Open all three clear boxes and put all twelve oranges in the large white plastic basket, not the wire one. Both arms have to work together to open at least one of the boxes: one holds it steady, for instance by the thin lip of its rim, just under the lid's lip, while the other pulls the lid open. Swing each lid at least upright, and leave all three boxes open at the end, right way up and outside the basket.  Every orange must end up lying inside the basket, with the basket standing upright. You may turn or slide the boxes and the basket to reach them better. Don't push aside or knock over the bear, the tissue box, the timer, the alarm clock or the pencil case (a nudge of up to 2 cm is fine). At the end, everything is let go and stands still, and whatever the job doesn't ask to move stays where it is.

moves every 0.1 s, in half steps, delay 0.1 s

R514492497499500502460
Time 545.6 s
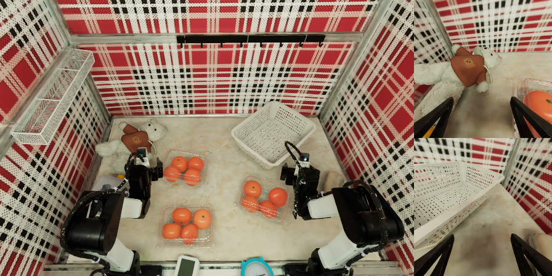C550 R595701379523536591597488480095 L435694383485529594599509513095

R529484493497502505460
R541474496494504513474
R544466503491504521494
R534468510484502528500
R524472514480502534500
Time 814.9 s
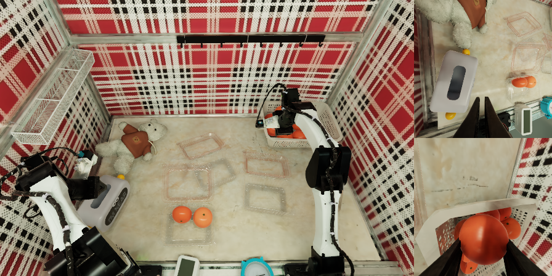C550 R577693426497589546492454589060 L414671337529585545596471493010

R507538514497506501490
R509536515
R511532517
R511524517
R511516517
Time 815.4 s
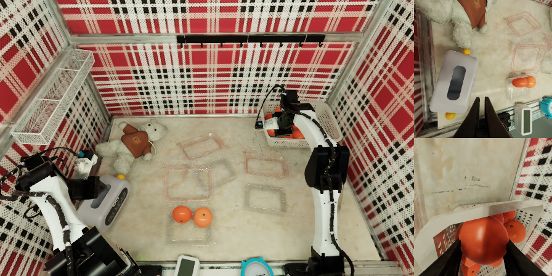C550 R577696426497590544493456590060 L414671337529585545596471493010

R511512517
R511512517
R510510514
R507506512
R502500508
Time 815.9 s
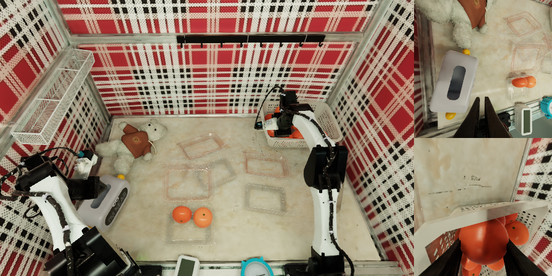C550 R578698427498590543494457590060 L414671337529585545596471493010

R502496508
R501494506
R502496504
hold
hold
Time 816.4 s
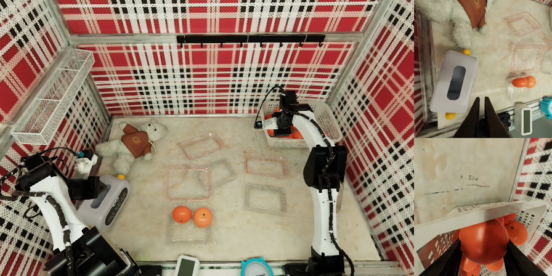C550 R578697428498590545494455589060 L414671337529585545596471493010

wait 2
R501506498
R501512498
R501516498
R501524496
R500528493
R500528493
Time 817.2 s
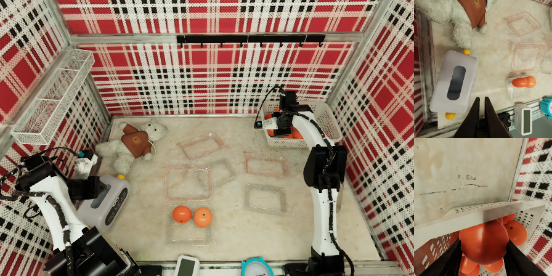C550 R578699429498589546494454589060 L414671337529585545596471493010

R498526492
R498526492
R498526492
R498526492
R496530488
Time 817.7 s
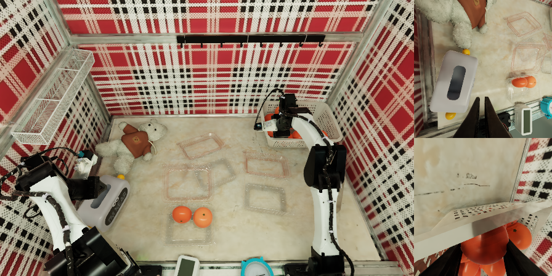C550 R578701430498588547494453588060 L414671337529585545596471493010

R500500500500500500490
R500500500500500500490
hold
hold
hold
R499500497498500499521
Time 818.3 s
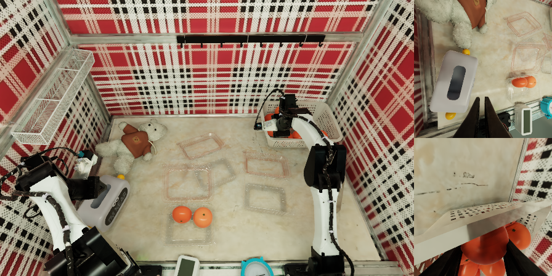C550 R579701431498588548495452587060 L414671337529585545596471493010

R499500497498500499521
R499502497498500499516
R499512490
R499514487493500500500
R499514487493500500500
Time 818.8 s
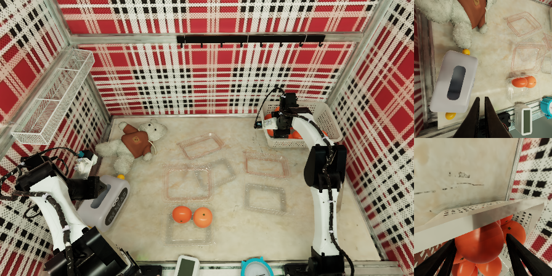C550 R579700432498586550495450586080 L414671337529585545596471493010

R499498483
R500482481
R499452480498498499500
R497422483503498499500
R485378478511492498500
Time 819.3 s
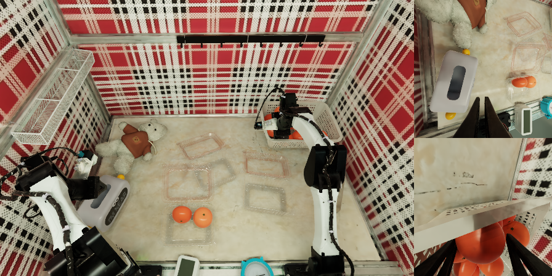C550 R579700429499589546495454588080 L414671337529585545596471493010

R475338476517486497500
R478348486521488497508
R462330477524482497508
R452332461522478495500
R459366468518480495500
